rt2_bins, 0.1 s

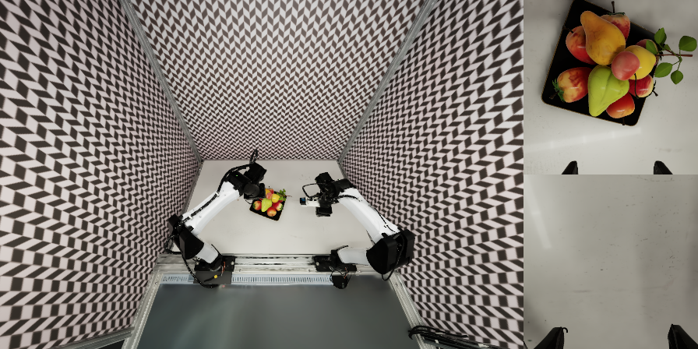R 228 -233 159, 9 3 -100, 99 -12 8, 63. L 274 78 234, 33 -27 -90, -4 -96 28, 47. Camera -118 59 882, 63 1 -78, 0 -100 -1

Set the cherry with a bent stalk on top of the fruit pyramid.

1 128 128 128 128 128 128 83 128 128 128 128 128 128 125
